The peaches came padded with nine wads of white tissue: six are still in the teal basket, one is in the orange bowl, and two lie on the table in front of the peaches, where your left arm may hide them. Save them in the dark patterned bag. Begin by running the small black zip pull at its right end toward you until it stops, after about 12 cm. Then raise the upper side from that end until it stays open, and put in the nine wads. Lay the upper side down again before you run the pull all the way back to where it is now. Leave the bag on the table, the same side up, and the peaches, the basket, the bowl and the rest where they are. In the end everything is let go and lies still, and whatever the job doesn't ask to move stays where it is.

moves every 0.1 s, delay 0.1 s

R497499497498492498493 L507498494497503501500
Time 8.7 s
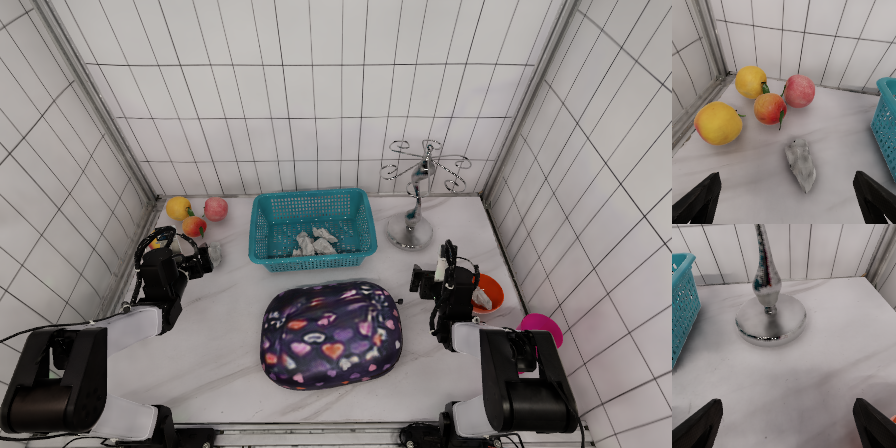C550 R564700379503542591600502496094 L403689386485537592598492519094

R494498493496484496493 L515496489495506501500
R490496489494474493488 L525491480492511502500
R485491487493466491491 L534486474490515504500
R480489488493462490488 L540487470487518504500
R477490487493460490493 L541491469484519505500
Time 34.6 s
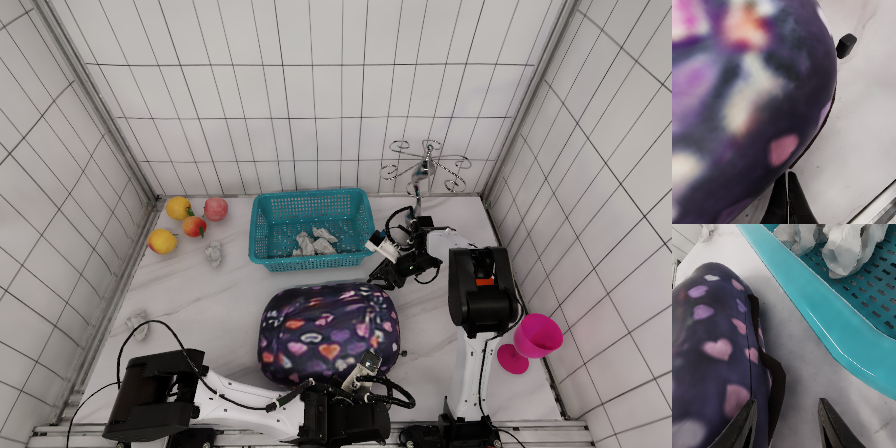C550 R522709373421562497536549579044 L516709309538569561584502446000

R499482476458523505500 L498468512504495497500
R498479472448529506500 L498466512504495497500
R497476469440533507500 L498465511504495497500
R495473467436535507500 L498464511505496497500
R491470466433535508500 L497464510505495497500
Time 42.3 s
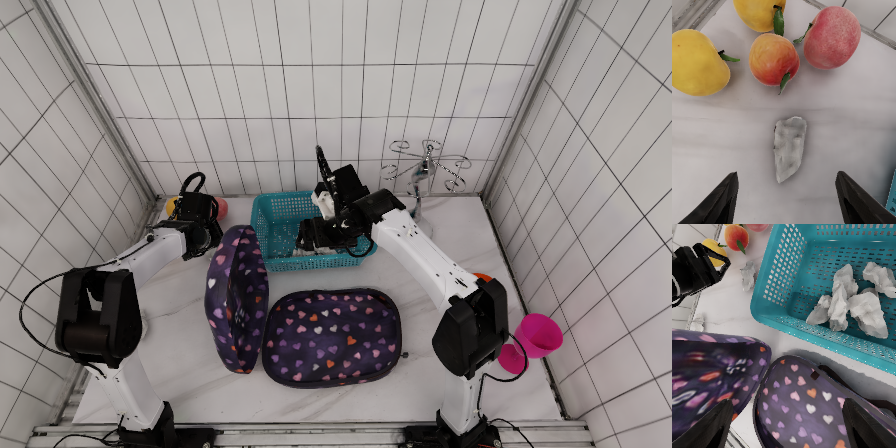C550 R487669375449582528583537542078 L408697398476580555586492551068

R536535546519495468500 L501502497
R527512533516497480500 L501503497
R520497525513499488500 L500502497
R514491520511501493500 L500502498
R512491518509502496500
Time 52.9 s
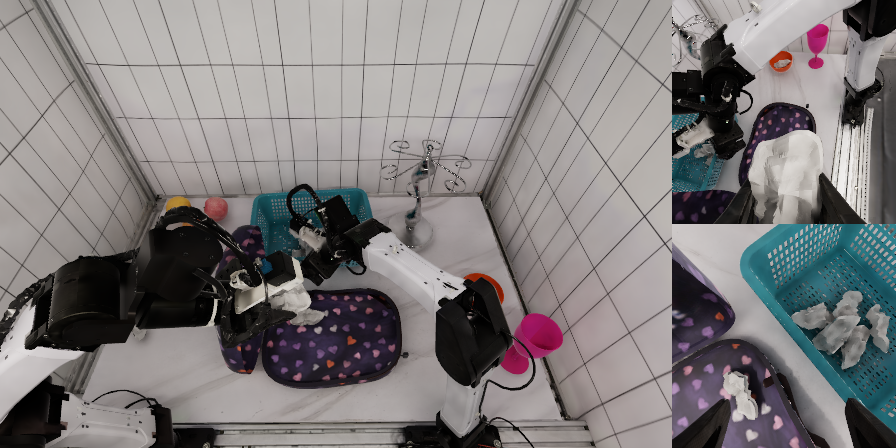C550 R487682374455582535560498580082 L483622312571562533529517406039

R538504541490536494495
R533506527491529495500
R525510510492519495500
R518511503493512496500
R515513500494508496500
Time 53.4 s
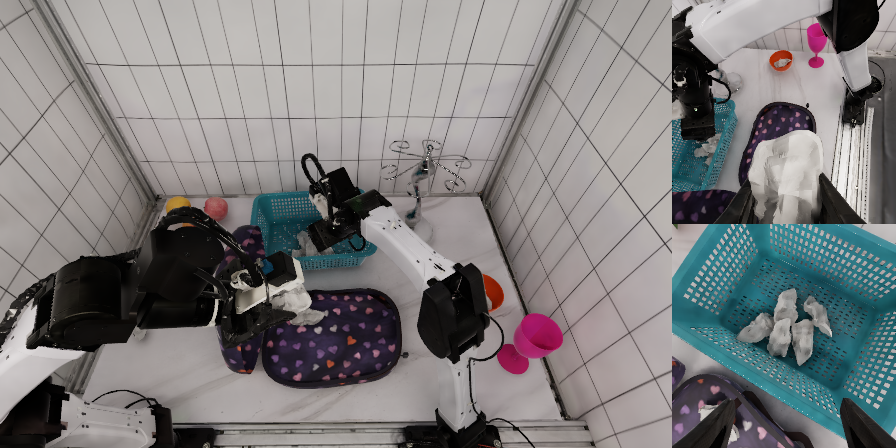C550 R494678389470585543582501557076 L483622312571562533529517406038

R513513500495506497500
R512512501496506497500
R512511502497505497500
R510510501497504497500
R507508500498503498500
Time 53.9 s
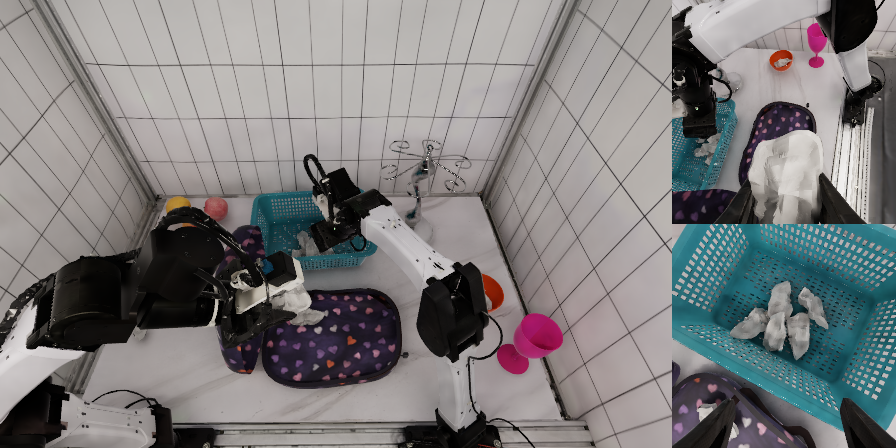C550 R496680389473587542585501553076 L483623312571562533529517406038

R504505499
R501503499
R500502499
R500502498
R500502498
R500502499
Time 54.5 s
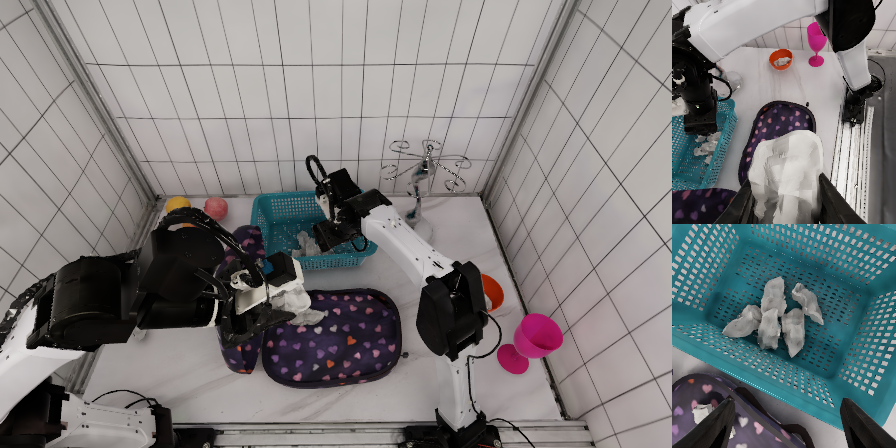C550 R497681389475588542586500551076 L483623312571563533529517406038

hold
hold
hold
R496505513500499502500 L500516503499498505490
R493509526500499504500 L500531505498495509490
R488515545501499507500 L499556509497491517490
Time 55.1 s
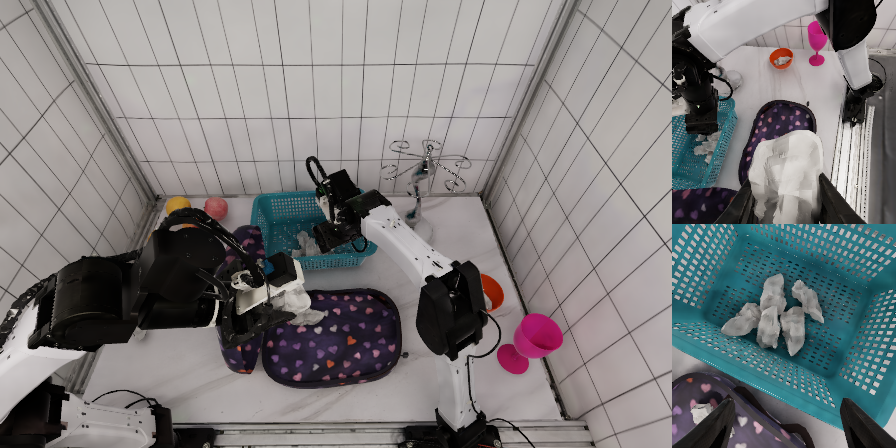C550 R498682390476588541586500551076 L483625312569564533529517406038

R484516557502499509500 L498570513497487521490
R481512558504497511500 L498576516497485523490
R480509555504496512500 L499578518498483523490
R482512545503495510504 L500576519499483522490
R484517539502495509500 L500575519499482522490
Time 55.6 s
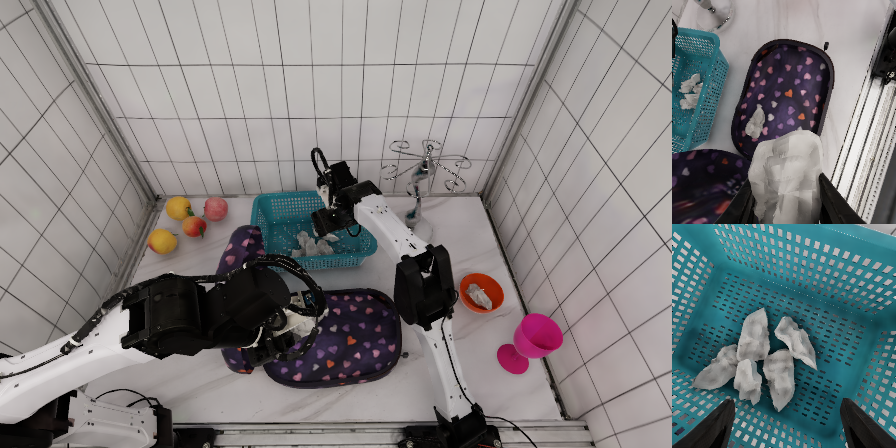C550 R494693411470586541587508548076 L482655315540585535536521409038

R491535525498496504500 L499574520500482521490
R496550515494496501500 L499575519500482522490
R499556508493496499500 L498575518500483522490
R500553506494496499500 L498573517500483522490
R499539505497497500500 L496570516501487516490
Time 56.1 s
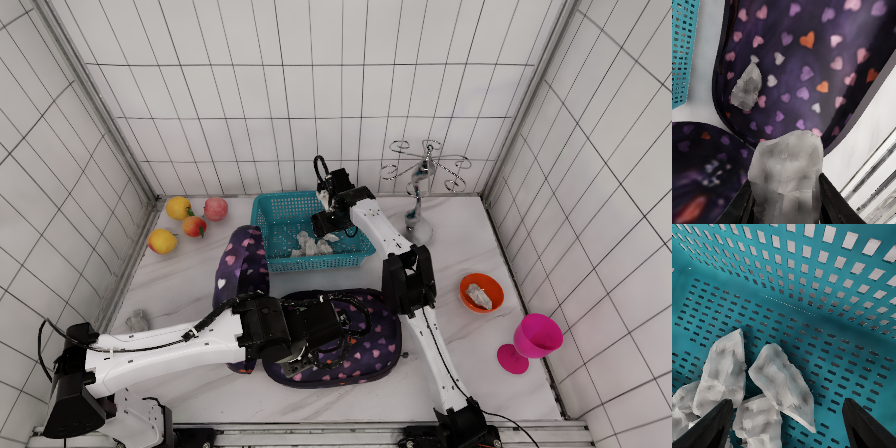C550 R493712420468588536587512548079 L482687321503593536545531416038

R497525507501497502500 L493566516501490511490
R495512508503497503500 L493557514502494505490
R495508506503497503500 L496549516503496501490
R497507502501497502500 L499536513503497499490
R498507500 L500525511503499499490
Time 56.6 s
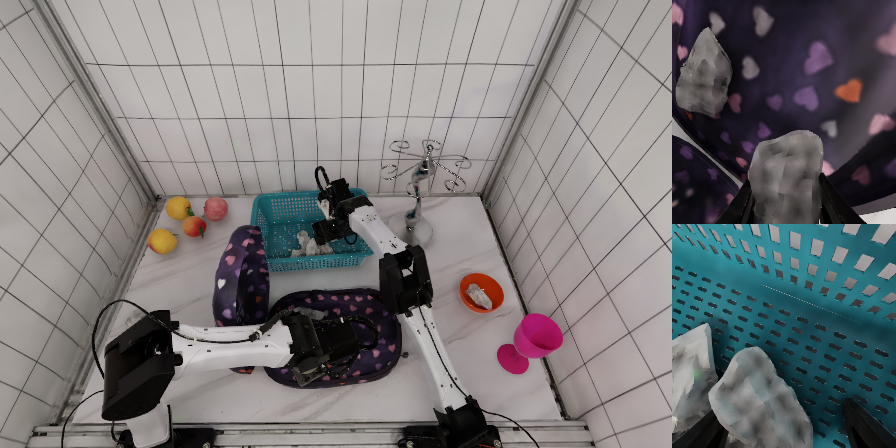C550 R493720421468588535586513549079 L480712324488593534548536420038

R499507498 L500513509502499500526
R499507497 L498507507502500501526
R500507497 L495505505501500503523
R500507497 L492505504501500504500
R499507497 L491505503500500505500
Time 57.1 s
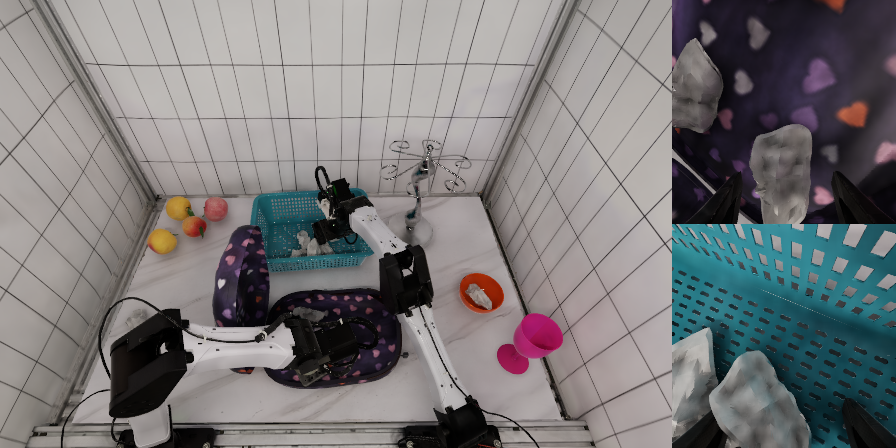C550 R493720422466587535586513550079 L482715326491593536550535421063

R499507497 L490505503500500505500
R500507497 L491505502500500504500
R500507497 L493503501500500503500
R500507497 L496501500
R500507497
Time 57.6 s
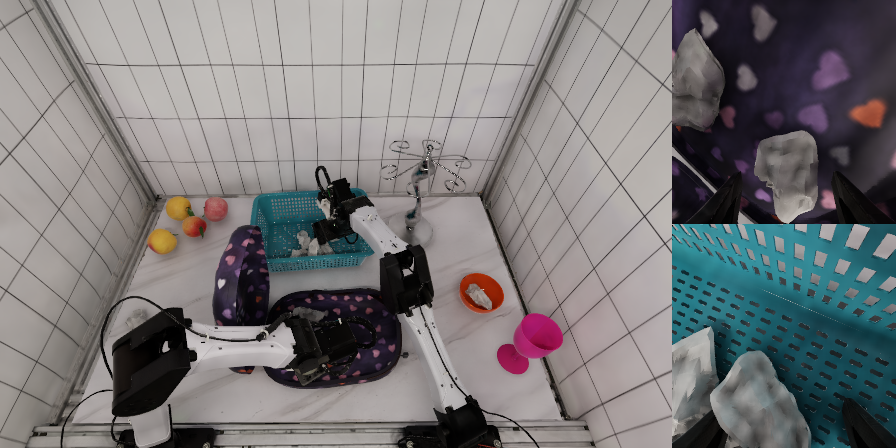C550 R493720422465587535585513551079 L480716327489592536550537421063

R500507497
R500506497
R500506497
R500506497
R500506497
R500506497
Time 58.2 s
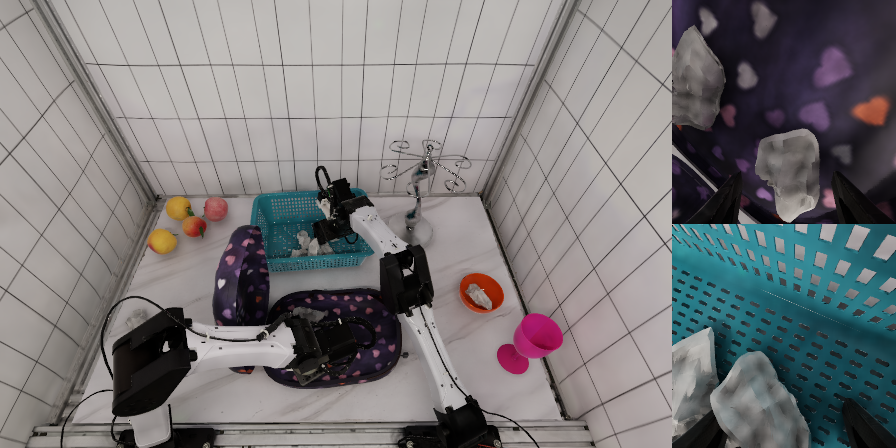C550 R493720422465587535585513551079 L480716326488592536549537421063

R500506497
R500506497
R500506497
R500502498 L502485497
R500499500 L503470493
R500499500499500499460 L506446489500501498500
R501499499499500499460 L507427487501501495500
R501498497499500499460 L506413482502506486500
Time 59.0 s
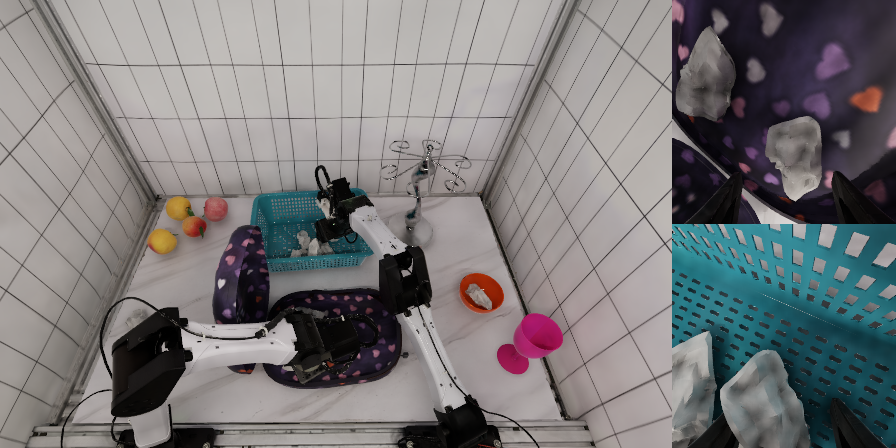C550 R493720423466587535585513551051 L480710326486592536547538420063

R500496497499500500460 L501409480503510480500
R500496498499501500468 L497409478502513477500
R500496498499501500474 L501409479502517475500
R500496498499500500474 L506410478502519474500
R500496498499500500474 L507412477502520473500
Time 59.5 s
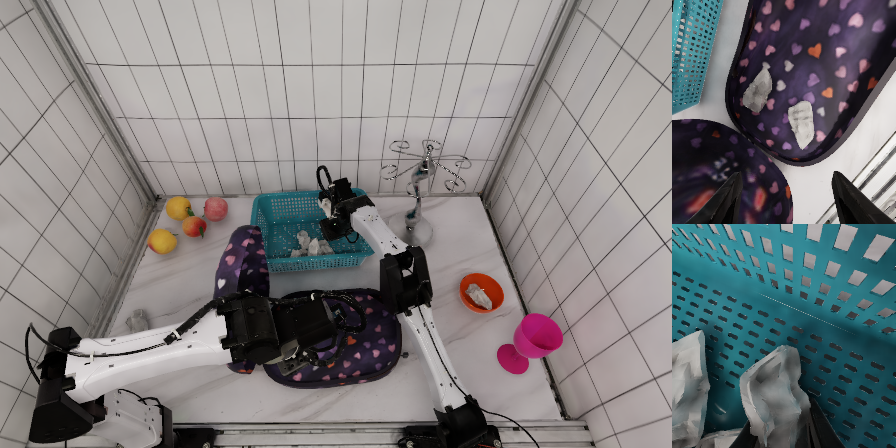C550 R493721423466587535585513551027 L481675321514590541547530417063

R498489495501500500490 L507411476502521473500
R496482494503501501490 L507410475502521472500
R493465491506501503490 L505413479503522471500
R490447489509501504490 L501416484503522471500
R489420495515500506490 L491427496503513474500
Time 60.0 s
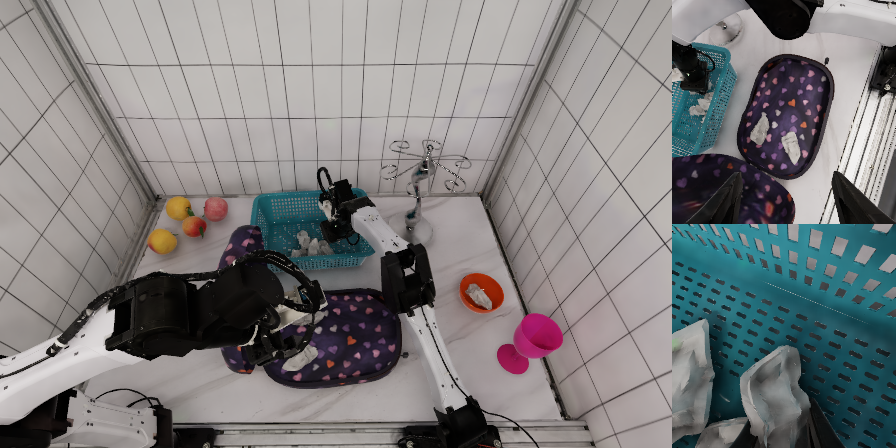C550 R494721419466588533586515550027 L482643315551577538536521409063

R488392505522500509490 L485432507504505476500
R489370516528500512490 L475445521503491480500
R491357521531501513478 L466454532503481483500
R493370512528500511481 L457464544502474485500
R494387503524500509481 L452469550502470486500
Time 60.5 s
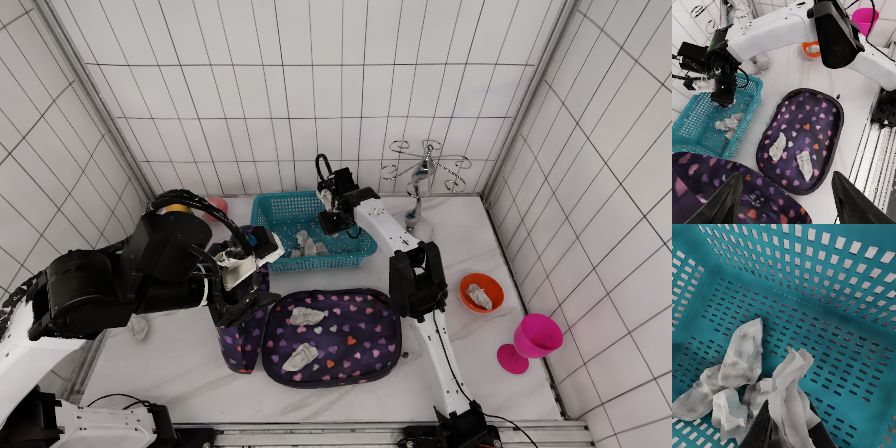C550 R492700416462584540585514551019 L472625326560564548550517415063

R500500500500500500481 L500500500500500500500
R500500500500500500490 L500500500500500500500
R500506502500500500485 L508501492500505500500
R499485506505500502486 L494496508501497498500
R496466512511500504486 L499493502502499496500
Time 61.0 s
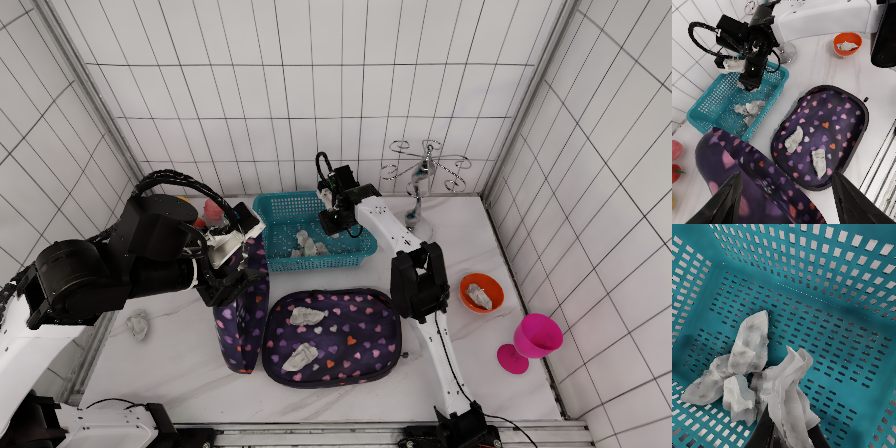C550 R493701413463586535585516551014 L464625333552566555562515423063

R495462515512500505486 L503492498502501496500
R495462515513501505490 L504491498502502496500
R495462516513501505490 L504491498502502496500
R495462516513501505490 L504491499502502496500
R496464514512500504490 L503491499502501496500
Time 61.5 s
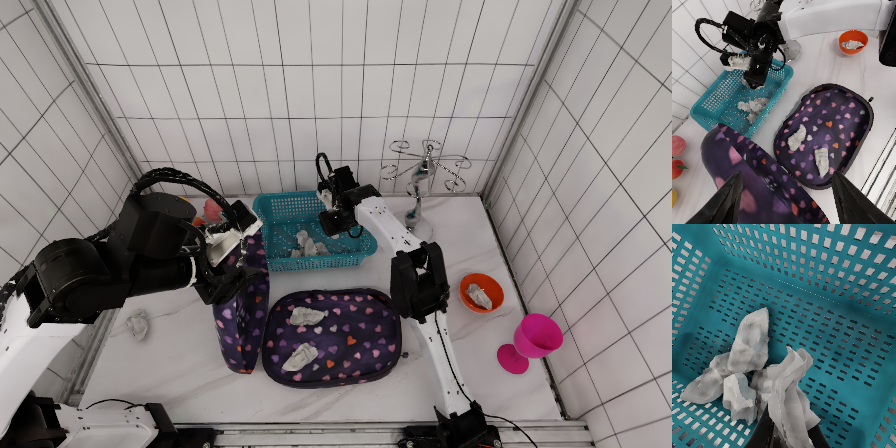C550 R493701413463586535585516551014 L464625334551566555563516424063

R497467511510500503490 L503491499503501496500
R498474508508500502490 L502492499502501496500
R500485506505500501490 L501494499502501497500
R501498502 L501498499
R502506500
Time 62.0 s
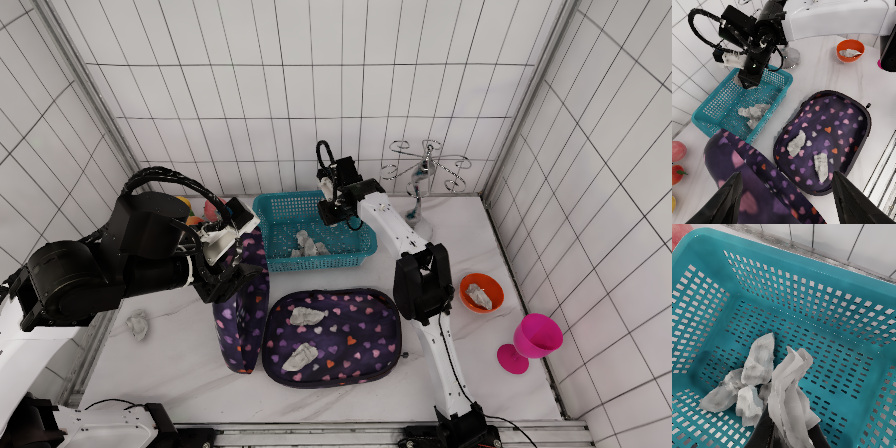C550 R491691416459580544584514552014 L464623333554563556563515424063

R502508499 L501503500
R502508499 L501503500
R501507499 L500502500
R501507498 L500502500
R500507498 L500502500
R500495500501500500490 L499498501500499499500
R499483501504500501490 L497494503501498497500
R498466503509500503490 L496488505502496495500
R497449505513500504490 L494483506503495492500
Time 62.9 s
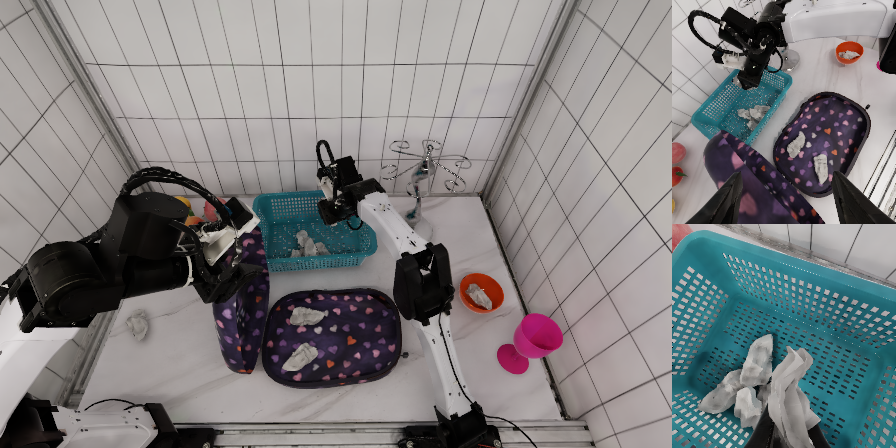C550 R492690416460580545584513552014 L464623334554562557563515424063

R495433506517500506490 L492478507503494490500
R494425507519500507490 L491474508504493488500
R493442479511497501490 L474481522503484488500
R493461451502494494490 L458487536503474488500
R493480423493492488490 L443502543497468492500
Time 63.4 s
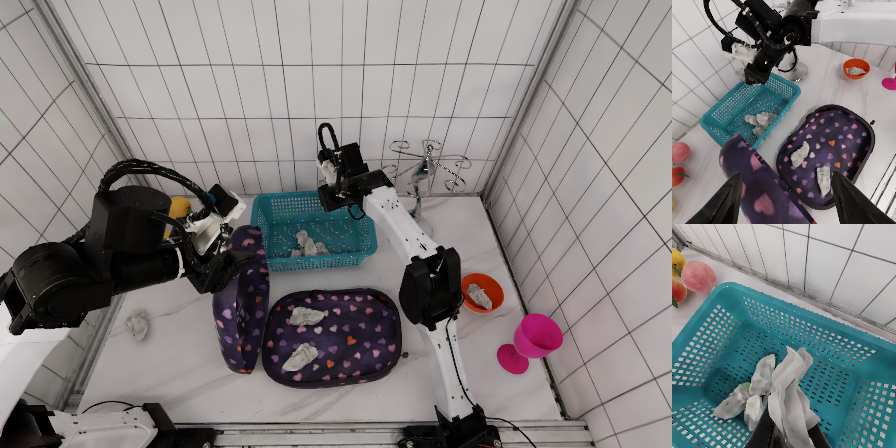C550 R492673416457572555584509554014 L460618338553556564571511431063

R494494409488491484490 L440515541492468495500
R499506406485492482490 L439529535488469497500
R504512406483493480490 L439542529485470499500
R506518414484494481490 L441552520483471499500
R506520421485494482490 L441553513484471498500
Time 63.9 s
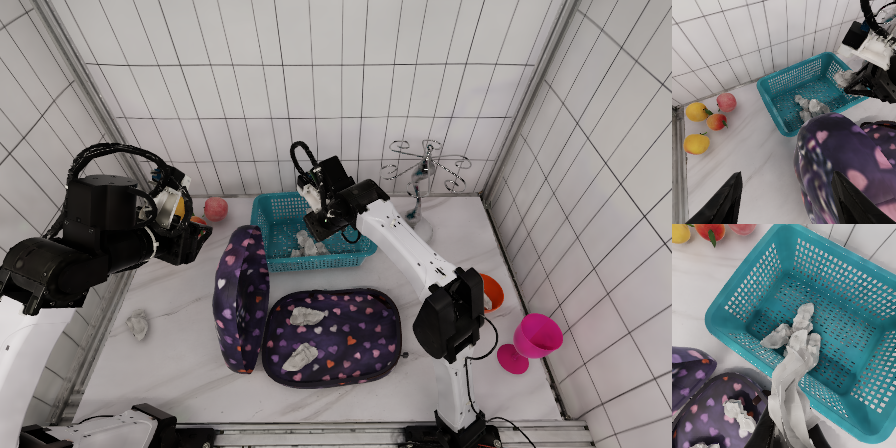C550 R487668383464584541577502564014 L433627353523562575595504468063

R505523436492492489490 L442557505486472496500
R503522450498490497490 L442556500489472495500
R500523460503488504490 L444553494493473495500
R490517469508485510490 L446551493495473495500
R480517471511481514490 L447553492495473495500
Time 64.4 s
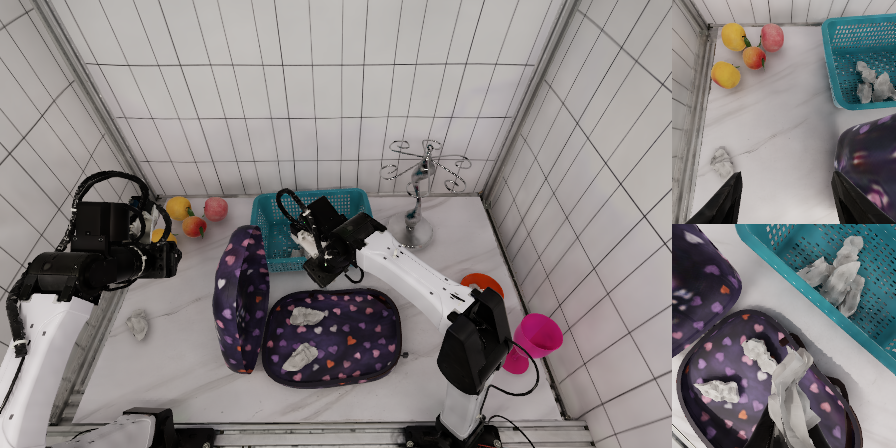C550 R490678359470591529568499573014 L410654353498577564600499504063

R474519470512478516490 L447554492495473495500
R471521470513476517490 L447555493495473496505
R470521471513475518490 L447555493495474496505
R469526478512479516490 L447554493495474497505
R469531485510483514490 L446557494494473497500
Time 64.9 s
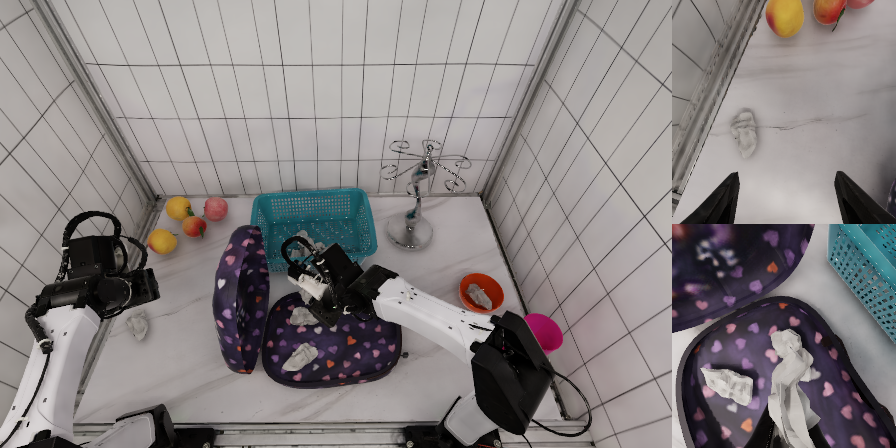C550 R487692345452583528548498588014 L389679347483585550592496539067

R470535495506489509490 L456546496495478498500
R473539502501493504490 L464533498497482499500
R478534504498496499490 L477513501500489501500
R485528500496497497490 L486504502501493501500
R489512498497498499540 L492501500501495501500
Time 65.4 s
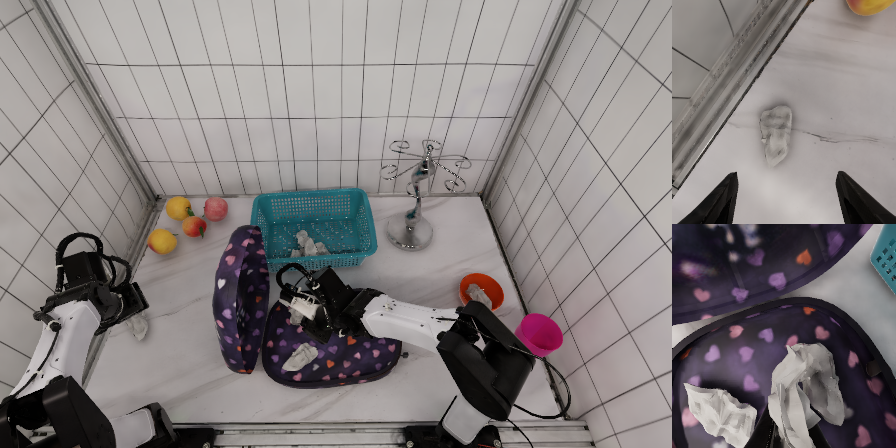C550 R480707343447581525539497592014 L375695346476589540582496558069

R490502500499498501540 L495502497499496500500
R491499500499499501540 L495503496498496500500
R493500499499499501540 L496503495498496500500
R493502498499499501535 L496503495498497500500
R494503498499499500516 L498502496
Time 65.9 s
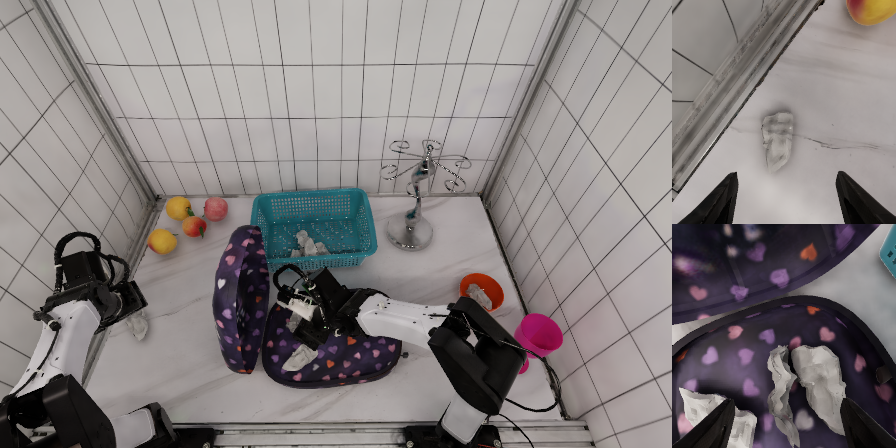C550 R479708343447581524538498592084 L374695346474588540580496560069

R495503498 L499502497
R496501499 L501502498
L501502498
R502486503 L501502498
R506474507 L501501499
